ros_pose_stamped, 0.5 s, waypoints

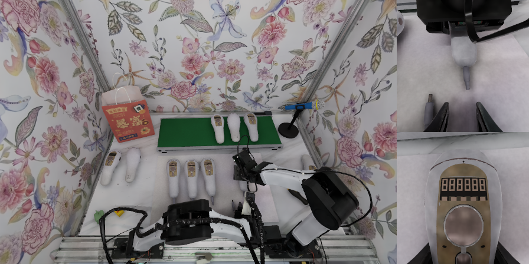R 318 -149 26, 51 -2 -86, -5 -100 -1, 59. L 156 -132 32, 84 -9 -53, -12 -99 -1, 33. Camera -136 62 875, 64 1 -76, 0 -100 -1
right_pose: {position: {x: 0.3175, y: -0.1489, z: 0.0265}, orientation: {x: 0.964, y: -0.023, z: 0.264, w: 0.004}}
right_gripper: {position: 0.0587}
left_pose: {position: {x: 0.1561, y: -0.1321, z: 0.0318}, orientation: {x: 0.874, y: -0.053, z: 0.482, w: 0.025}}
left_gripper: {position: 0.0327}

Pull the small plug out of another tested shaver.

right_pose: {position: {x: 0.3106, y: -0.1496, z: 0.0267}, orientation: {x: 0.966, y: -0.058, z: 0.250, w: 0.020}}
right_gripper: {position: 0.0338}
left_pose: {position: {x: 0.1743, y: -0.1342, z: 0.0309}, orientation: {x: 0.875, y: -0.054, z: 0.481, w: 0.026}}
left_gripper: {position: 0.0333}
